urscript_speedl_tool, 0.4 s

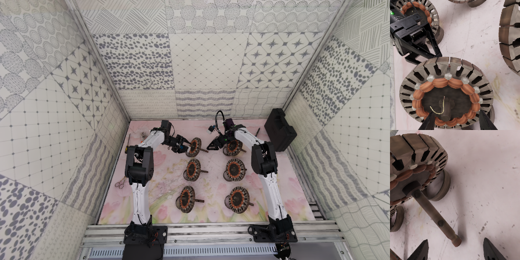R 94 864 566, -78 62 -7, 37 55 75, 56. L -44 814 529, 81 59 4, -38 58 -72, 49. Camera 906, 0 77 63, 100 0 0

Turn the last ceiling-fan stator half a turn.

speedl(in_tool([-0.001, 0.004, -0.005, -0.01, 0.00, 0.00]), a=5) # right
rq_move(102) # right
speedl(in_tool([0.001, 0.000, 0.000, 0.01, 0.00, 0.01]), a=5) # left
rq_move(122) # left
